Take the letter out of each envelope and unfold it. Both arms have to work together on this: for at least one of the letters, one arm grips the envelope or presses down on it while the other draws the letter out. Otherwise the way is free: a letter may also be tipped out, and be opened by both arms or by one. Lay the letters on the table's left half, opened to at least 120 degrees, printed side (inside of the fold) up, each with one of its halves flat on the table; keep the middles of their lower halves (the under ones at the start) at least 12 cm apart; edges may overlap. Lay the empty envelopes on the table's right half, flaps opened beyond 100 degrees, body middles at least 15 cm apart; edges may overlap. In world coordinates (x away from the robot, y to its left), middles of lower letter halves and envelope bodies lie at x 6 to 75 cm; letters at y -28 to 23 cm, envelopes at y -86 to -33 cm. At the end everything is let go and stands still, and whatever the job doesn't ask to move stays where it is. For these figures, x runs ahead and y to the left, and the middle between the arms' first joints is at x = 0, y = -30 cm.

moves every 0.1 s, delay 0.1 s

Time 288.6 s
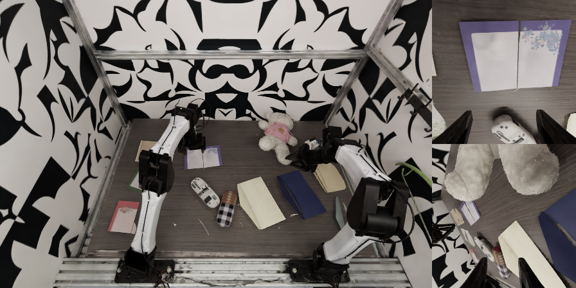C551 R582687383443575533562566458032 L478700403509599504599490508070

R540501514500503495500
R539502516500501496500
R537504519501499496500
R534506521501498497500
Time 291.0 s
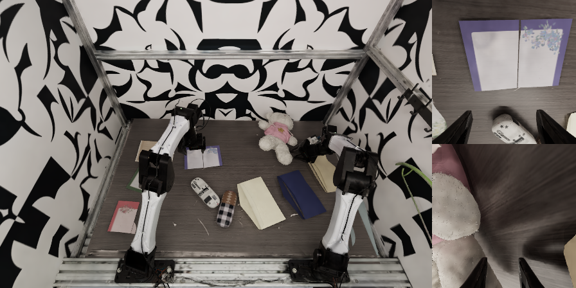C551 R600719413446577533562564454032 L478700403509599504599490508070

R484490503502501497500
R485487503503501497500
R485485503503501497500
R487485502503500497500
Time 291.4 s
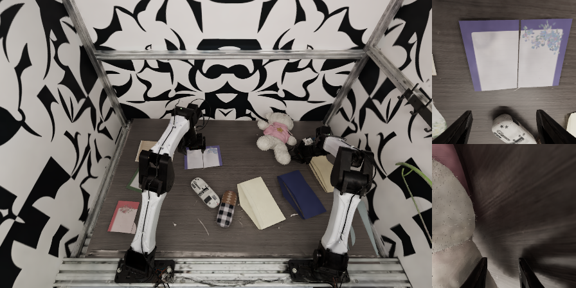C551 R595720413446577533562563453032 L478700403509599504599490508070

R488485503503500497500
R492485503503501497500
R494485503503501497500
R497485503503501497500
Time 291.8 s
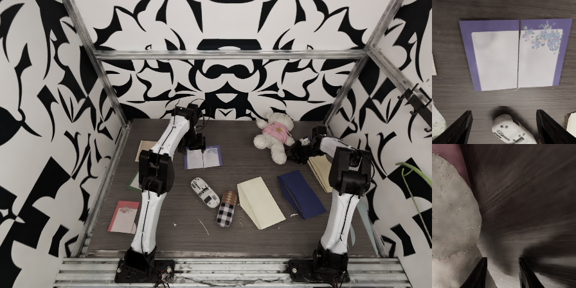C551 R591720413446577532562563453032 L478700403509599504599490508070

R498485503503500497500
R499485503504500497500
R499485503504500497500
R506484503503500497500
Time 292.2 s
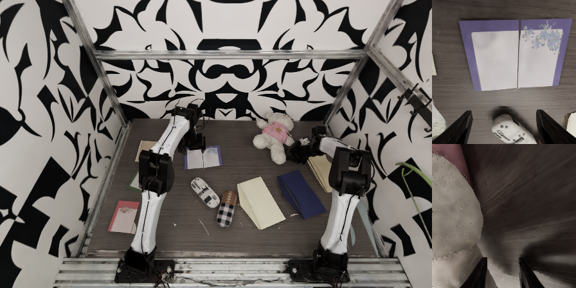C551 R591720413447578533562563453032 L478700403509599504599490508070

R514486502503500498500
R525487499
R534486498
R538479495
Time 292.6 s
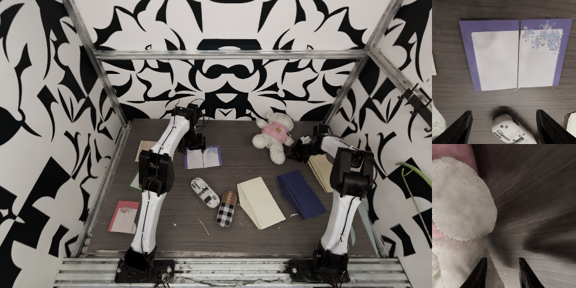C551 R593716412448578534563562454032 L478700403509599504599490508070

R534476491
R526472480500497501500
R522466473500496502500
R522457466501497502500
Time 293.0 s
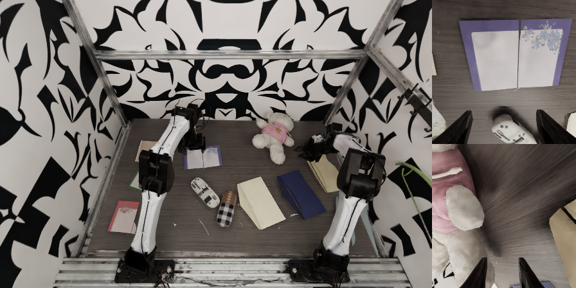C551 R604711410450579536563562453032 L478700403509599504599490508070

R522453460501497502500
R519452451500497502500
R516454444498497503500
R508472456496496504500
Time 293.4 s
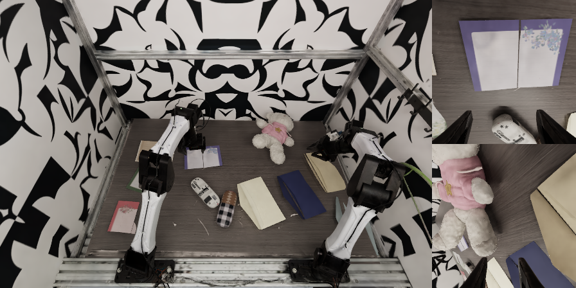C551 R613694400452578539564562456032 L478700403509599504599490508070

R501488472496496504500
R496502485496496504500
R495505492497497504500
R496505494498498504500
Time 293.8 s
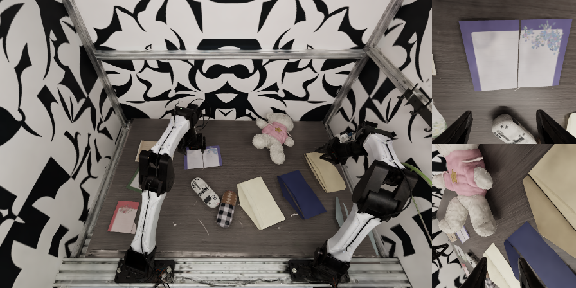C551 R615688392451579538565562455032 L478700403509599504599490508070

R497505495498498504500
R497505496498499503500
R498505497498499503500
R499505499
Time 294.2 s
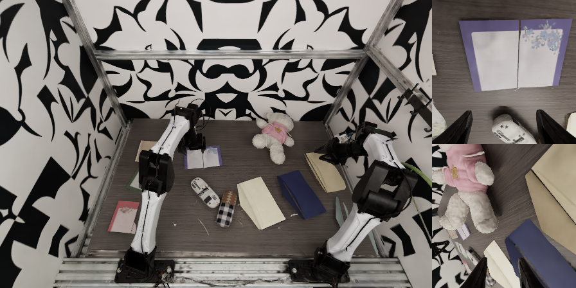C551 R614688391449578537564563456032 L478700403509599504599490508070

R500505499
R501505500
R502502501
hold
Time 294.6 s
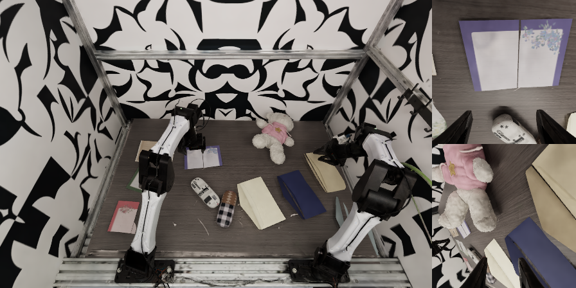C551 R613689391447577535564563456032 L478700403509599504599490508070

hold
hold
hold
hold
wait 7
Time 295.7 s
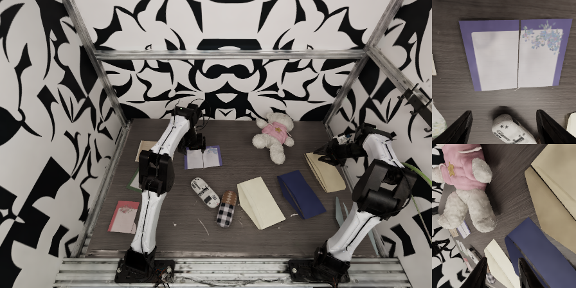C551 R614689391447577535563563456032 L478700403509599504599490508070

hold
hold
hold
hold
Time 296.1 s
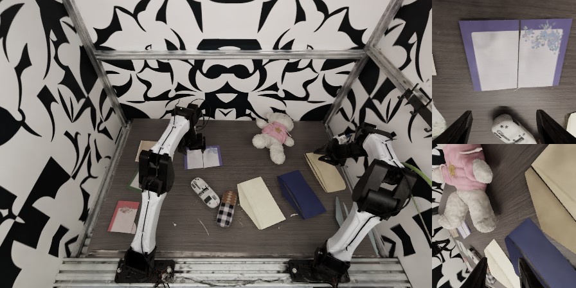C551 R614689391447577535563563456032 L478700403509599504599490508070

hold
hold
hold
hold
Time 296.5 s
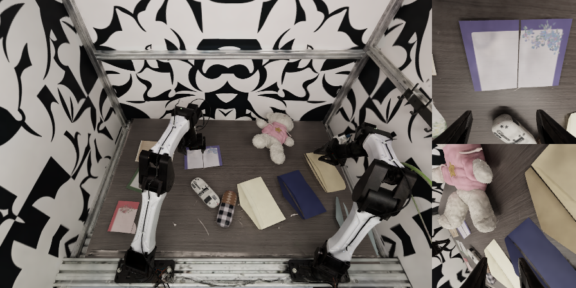C551 R614689391447577535563563456032 L478700403509599504599490508070

done
